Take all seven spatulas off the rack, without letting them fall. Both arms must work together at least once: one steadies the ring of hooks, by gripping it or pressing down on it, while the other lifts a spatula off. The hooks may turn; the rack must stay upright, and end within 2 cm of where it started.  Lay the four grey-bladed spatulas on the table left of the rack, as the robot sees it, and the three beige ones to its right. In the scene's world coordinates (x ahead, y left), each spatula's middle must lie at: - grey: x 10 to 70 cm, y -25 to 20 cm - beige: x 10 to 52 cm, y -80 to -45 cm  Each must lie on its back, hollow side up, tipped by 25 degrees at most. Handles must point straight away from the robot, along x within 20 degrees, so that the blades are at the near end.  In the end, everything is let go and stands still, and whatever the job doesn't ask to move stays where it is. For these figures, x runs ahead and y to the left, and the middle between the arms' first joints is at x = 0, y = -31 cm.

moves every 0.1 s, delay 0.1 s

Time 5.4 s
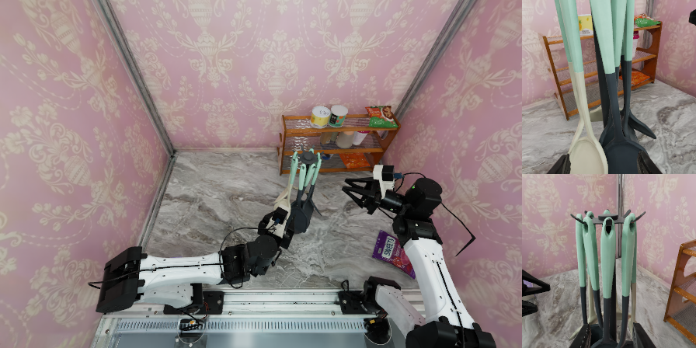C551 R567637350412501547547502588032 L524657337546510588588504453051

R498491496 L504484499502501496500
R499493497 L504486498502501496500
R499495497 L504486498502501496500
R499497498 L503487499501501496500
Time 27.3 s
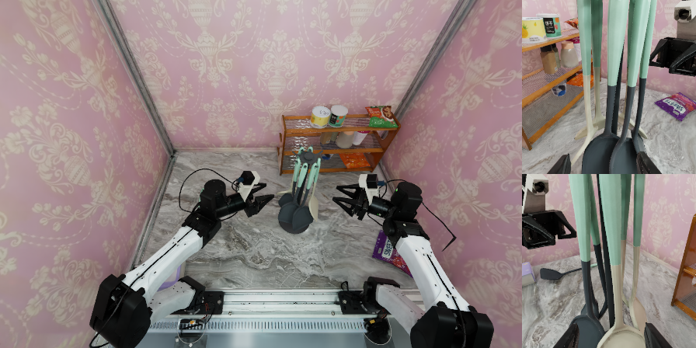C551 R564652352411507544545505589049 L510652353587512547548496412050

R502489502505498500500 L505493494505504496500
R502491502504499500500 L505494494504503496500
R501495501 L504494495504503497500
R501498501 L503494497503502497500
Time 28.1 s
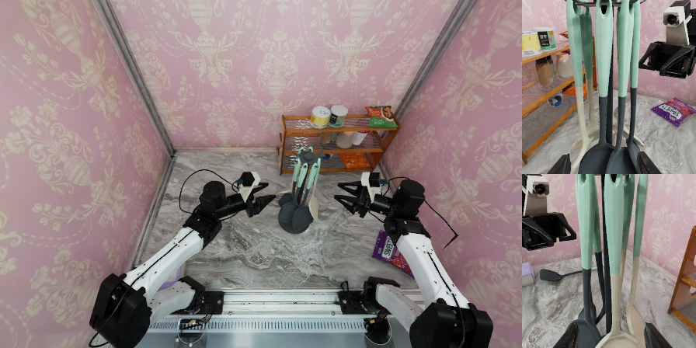C551 R564649352410505543543500590049 L512649352589507544544499410050

hold
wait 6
R490502506499501499482 L513503508502500498471
R480504513500501499482 L525505515503500496471
R477505515500501499490 L528505518504500496485
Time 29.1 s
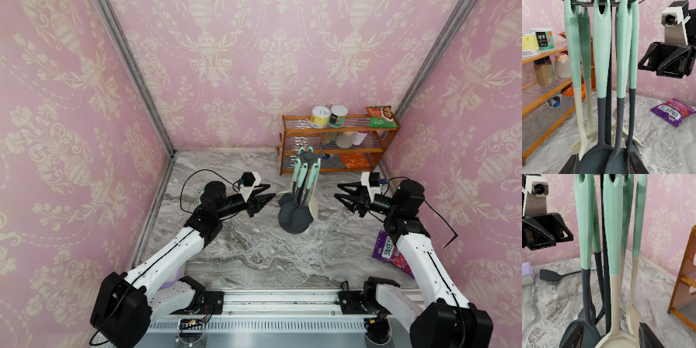C551 R563650353410506543543500590036 L514650352590507543543498410030

R477505516 L527499519506498494500
R480503516502504499500 L524488518509497492500
R481502515503504499500 L523482517511498491500
R484501514503503499500 L520480516510498492500
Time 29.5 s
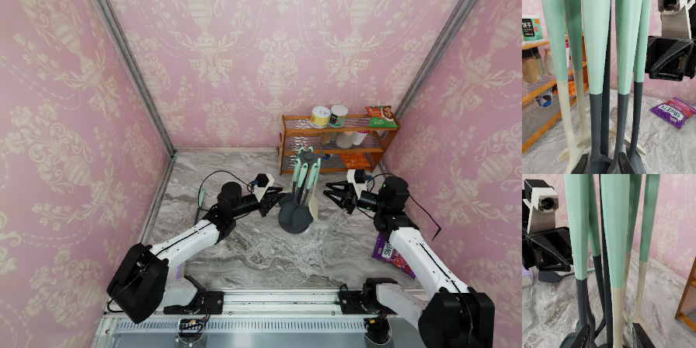C551 R555652356409507541542501591031 L523658356591506541542497409022

R488500513503503499500 L516476515510497492500
R490498510502503500500 L513475512509498493500
R490497507502502500500 L511478511507498494500
R491497506 L509482510506498495500
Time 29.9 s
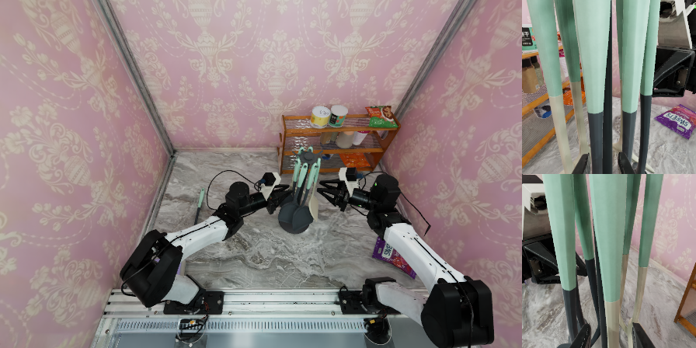C551 R552653359410508543543500590031 L529657359591501542542499409022

R491498506 L509484509505498496500
R491499505 L510486509504498496500
R491499505 L510486510504498497500
R493498504 L508486509504498497500
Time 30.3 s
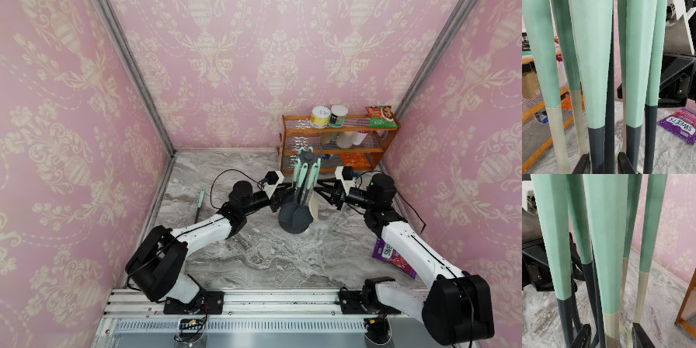C551 R549654361410508543543500590031 L531657361591500542542500409022

R495498503 L505486507504498497500
R497497502 L502487506504498497500
R497497501 L502487505504499497500
R497497500 L502487505503499497500
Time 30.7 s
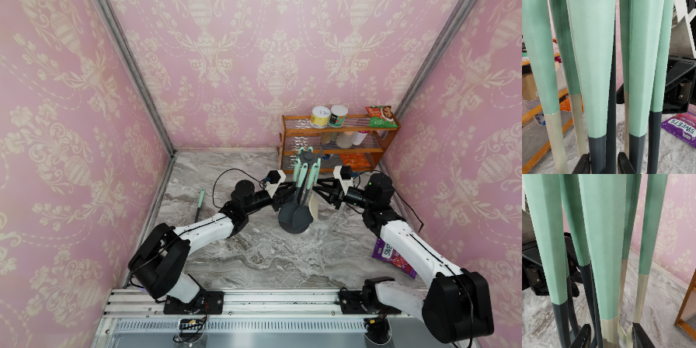C551 R549654362410508544544500590031 L532657362591499543543500409022

R497498500 L502488505503499497500
R497498500 L501489504503499498500
R498498500 L500493503
L500497502
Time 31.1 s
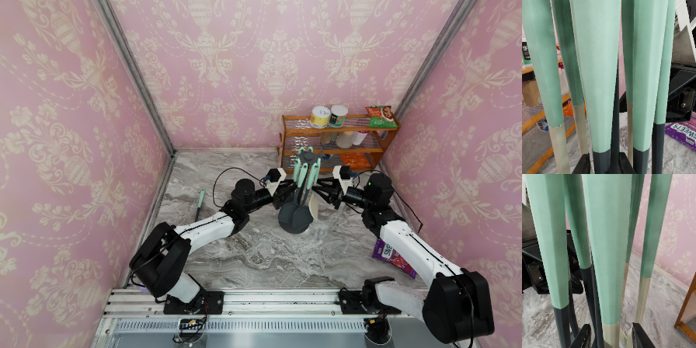C551 R548653362410507544544499590031 L533654363590496543543502410022

hold
hold
hold
hold
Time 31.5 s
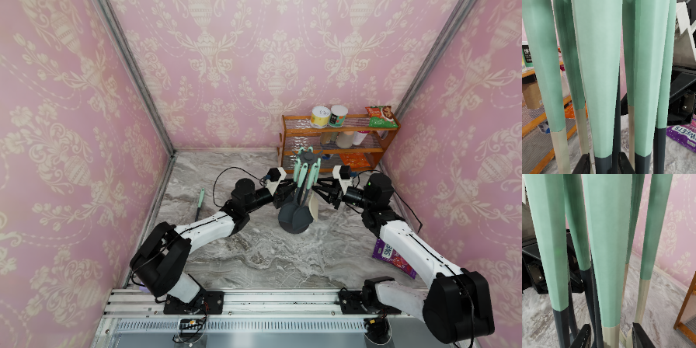C551 R548653362411507544544499590031 L533654363590496543543502410022

hold
R500500500500500500469 L500500500500500500478
R500500500500500500469 L500500500500500500478
R500500500500500500489 L500500500500500500491
R500500500500500500490 L500500500500500500491
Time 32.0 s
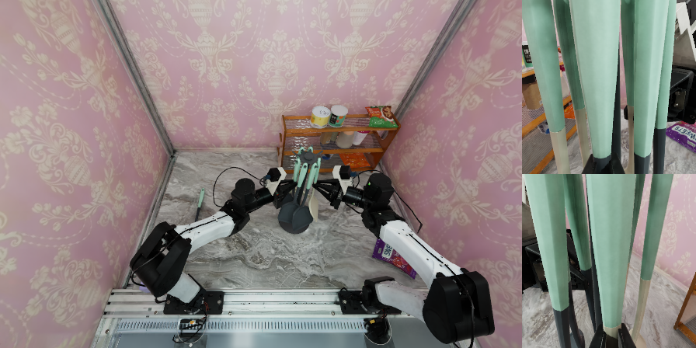C551 R548653362411507544544499590011 L533653363590496543543502410011

R500500500500500500490 L500500500500500500491
R500500500500500500490
R500500499500502500490 L500500500500502500491
R500500498500504500490 L500500501500503500491
R500500497500506500490 L499498500500505500491
R501501496500507500490 L498495500500506500491
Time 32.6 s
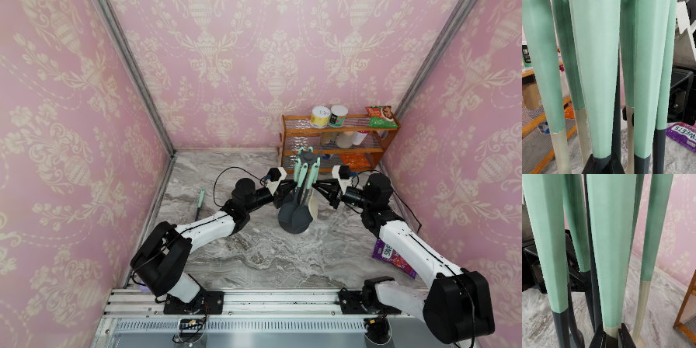C551 R547653362411507546546499589011 L533654363590496542542502409011

R501503496500506500490 L493492498500505500491
R502506498499504500490 L489489496500504500491
R502507499498503500490 L483488492500503500491
R503507498 L477485488
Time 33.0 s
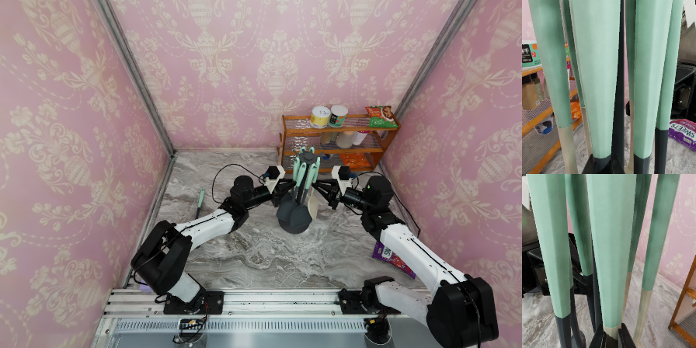C551 R547651361413506549549498587011 L532653364592497539539502408011

R502506497499505500490 L465485484
R501505496499508500490 L457490480
R500502497499509500490 L460496481
R499500496500513500490 L462496479498503500491
